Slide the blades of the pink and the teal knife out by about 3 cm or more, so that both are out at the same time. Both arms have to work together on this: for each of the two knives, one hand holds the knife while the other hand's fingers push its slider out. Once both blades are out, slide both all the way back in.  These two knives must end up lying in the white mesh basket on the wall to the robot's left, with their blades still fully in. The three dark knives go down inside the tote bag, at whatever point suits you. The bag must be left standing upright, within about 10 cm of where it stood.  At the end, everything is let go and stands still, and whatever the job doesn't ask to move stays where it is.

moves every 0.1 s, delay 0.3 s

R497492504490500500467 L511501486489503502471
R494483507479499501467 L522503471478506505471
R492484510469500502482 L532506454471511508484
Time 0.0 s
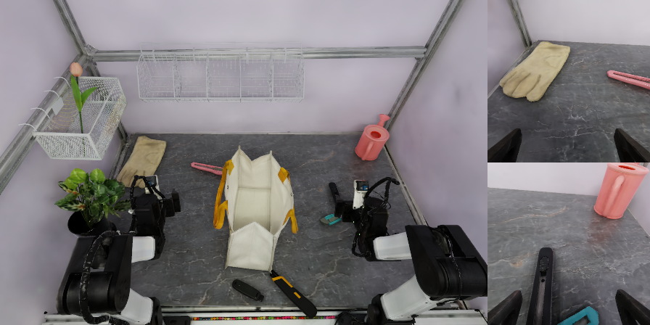C551 R593702376504542591600495498092 L429695375482537591598506517092

R489498505461500502500 L534512445466513512500
R489527491449501503500 L531525432462515515500
R491543480442501503500 L529531423459517518500
R492536475442502503500 L523523418463520520500
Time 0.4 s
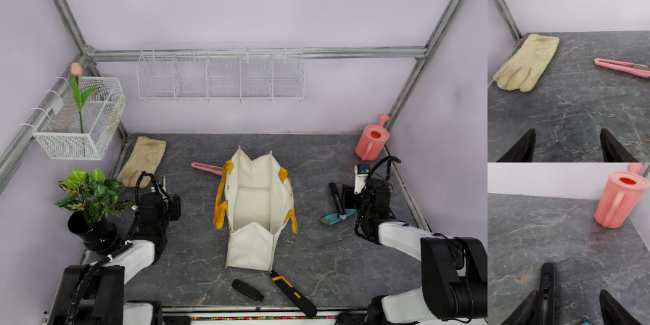C551 R592691383503551586600495499060 L437692368488549587599511508064

R491522473444502503500 L518513417467523521500
R488513470446502504500 L511505418471526521500
R486511466446501504500 L507499419474528521500
R487520460453501504500 L502495423477530521500
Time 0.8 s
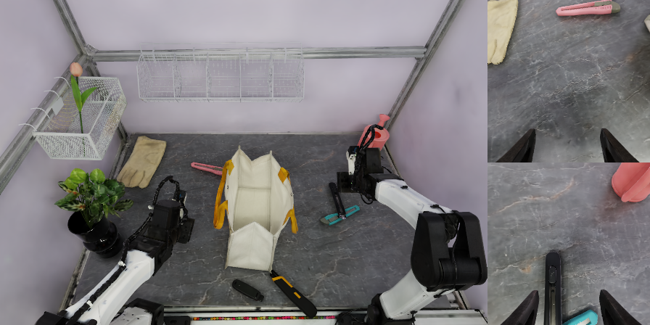C551 R590695387503583555600497499059 L449697348496572569595524480064

R488527456460500503500 L499492426480532521500
R492523458470500502500 L496488432483533519500
R494512470481500502500 L494486436486534518500
R495502482489500502500 L494482444488535516500
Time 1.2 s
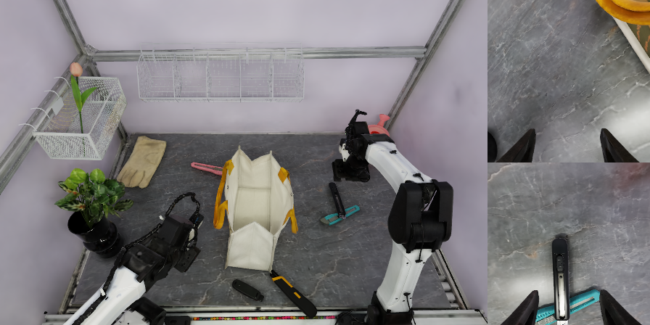C551 R587698388500598518600500499059 L456695326503584553579531446064

R495499489494500501500 L495481450490536514500
R496499491495500501500 L500479457491536512500
R496500492495500501500 L506478462491537510500
R496500494496500501500 L518478468491538509500
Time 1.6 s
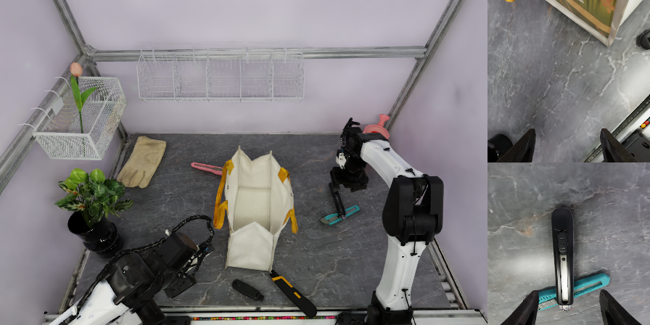C551 R586702381499600502600501499059 L459689309510590543548533419064

R497501496 L527479474491538509500
R498503497 L544486481489537510500
R500503498 L556491487489535510500
R501502500 L565507496488530511500
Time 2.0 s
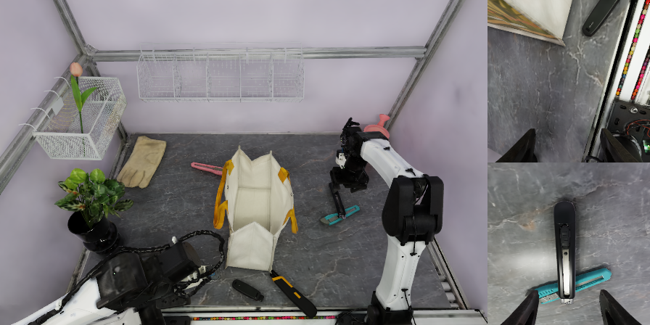C551 R585701379498600500600502499059 L464681299517593532510531405064

L570519502488527510500
L564536508489520509500
L557546511490517508500
L541543510492512505500
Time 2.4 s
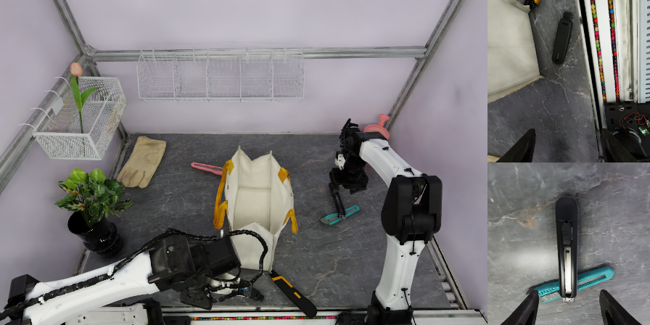C551 R585702379498600498600502499059 L482682297510598515474517405064

L529536508494508503500
L517517505496505499500
L510505502498503498500
L504498500
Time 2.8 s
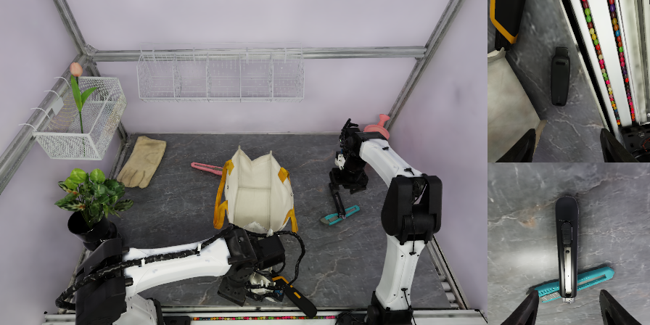C551 R585702379498600498600502499059 L499700300497600503458502409064

L500498498
L498498497497501501500
L498498497497500501500
L497498497497500502500
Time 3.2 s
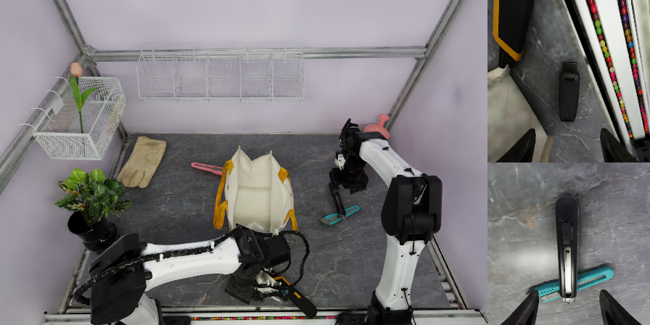C551 R585702379498600498600502499059 L502701302500600504456503410064

L497498498
L497499498
L497500498
L497501499
